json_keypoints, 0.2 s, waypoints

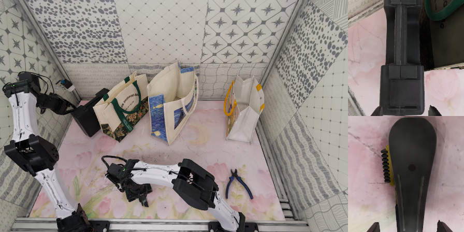R 137 86 29, -1 0 -100, 41 -91 0, 55. L 468 428 240, 48 -33 -82, -56 -83 1, 45. Camera -112 -74 885, 63 2 -77, 1 -100 -1
{"right": {"points": [137.5, 86.0, 149.2, 121.3, 120.2, 29.3, 152.4, 51.7, 29.1]}, "left": {"points": [410.9, 467.1, 338.2, 449.8, 400.8, 240.4, 486.3, 454.9, 240.1]}}

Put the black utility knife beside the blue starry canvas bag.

{"right": {"points": [136.9, 84.1, 133.9, 119.8, 117.5, 13.7, 151.5, 48.2, 14.1]}, "left": {"points": [409.1, 466.1, 338.9, 448.2, 399.4, 241.3, 484.8, 454.2, 240.8]}}
